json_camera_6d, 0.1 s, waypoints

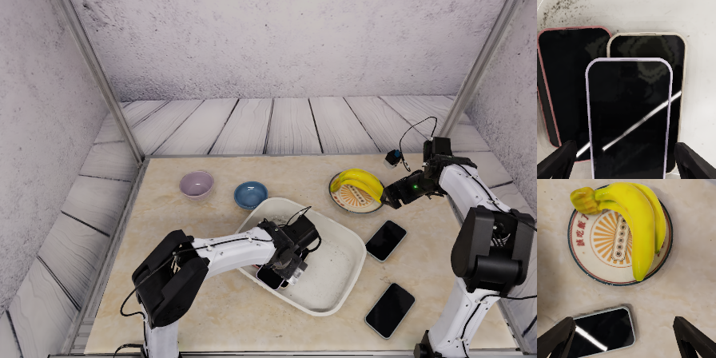R 384 43 953, -24 27 93, 86 -39 33, 86. L 31 236 898, 2 36 93, 80 55 -23, 87. Camera 885, -2 -66 -75
{"right": {"position": [0.384, 0.043, 0.953], "rotation": [-0.454, -0.880, 0.139, 0.859, -0.391, 0.330], "gripper": 0.086}, "left": {"position": [0.031, 0.236, 0.898], "rotation": [0.597, -0.753, 0.277, 0.802, 0.551, -0.231], "gripper": 0.087}}

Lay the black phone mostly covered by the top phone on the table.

{"right": {"position": [0.384, 0.043, 0.953], "rotation": [-0.454, -0.879, 0.148, 0.861, -0.390, 0.327], "gripper": 0.087}, "left": {"position": [0.030, 0.242, 0.907], "rotation": [0.592, -0.758, 0.274, 0.806, 0.547, -0.227], "gripper": 0.087}}
